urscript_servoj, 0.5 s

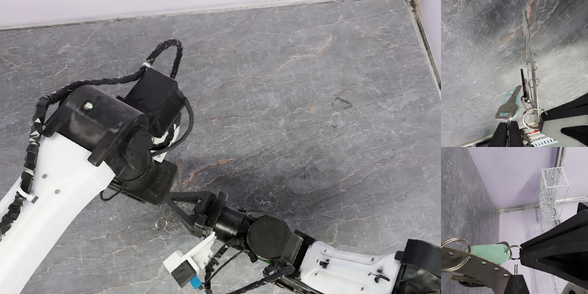R joints 57 103 31 70 -3 -80, 242 78 161, 50 86 -2, 15 -7 99, 2. L joints -37 105 101 -90 0 -7, 262 114 179, -5 4 -100, -50 -87 -1, 2. Camera 127 3 741, 33 -3 -94, -11 -99 0
servoj([0.9877, 1.7893, 0.5366, 1.2246, -0.0559, -1.3935]) # right
rq_move(250) # right
servoj([-0.6380, 1.8287, 1.7712, -1.5623, 0.0011, -0.1208]) # left
rq_move(250) # left

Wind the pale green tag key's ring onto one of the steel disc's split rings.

servoj([0.9862, 1.7955, 0.5413, 1.2278, -0.0578, -1.3918]) # right
rq_move(255) # right
rq_move(255) # left
